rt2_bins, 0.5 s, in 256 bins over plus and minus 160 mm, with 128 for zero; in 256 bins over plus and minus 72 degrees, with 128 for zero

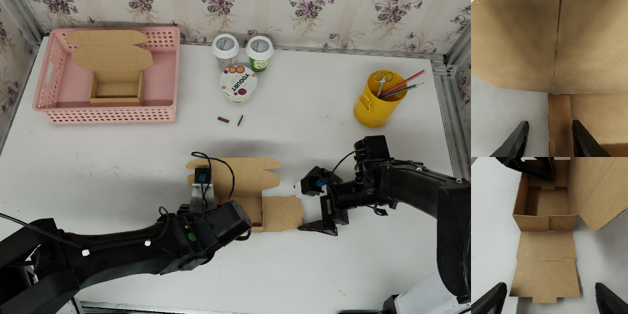R 251 -151 34, 0 78 -62, 100 1 1, 87. L 245 58 33, 64 -2 -77, -3 -100 0, 43. Camera -24 -2 842, 44 0 -90, -1 -100 0

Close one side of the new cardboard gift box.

0 128 128 128 128 128 128 0 128 128 128 128 128 128 169
